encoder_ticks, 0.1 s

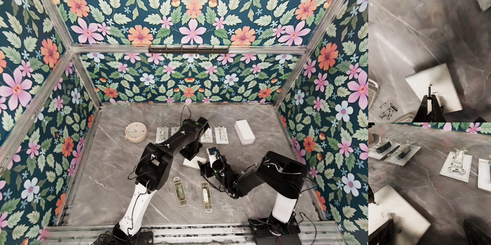R joints 45 107 27 48 25 15, 325 -75 38, 84 26 -48, 29 -96 -1, 91. L joints -42 133 113 -72 2 -84, 336 15 59, -3 1 -100, 69 -72 -3, 5. Camera -108 106 923, 61 -8 -79, -11 -99 2
2563,3265,2355,2599,2332,2221,91,1574,3557,3336,1233,2071,1090,5

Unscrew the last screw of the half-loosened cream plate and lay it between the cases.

2563,3268,2346,2654,2333,2220,92,1575,3544,3332,1236,2068,1088,0
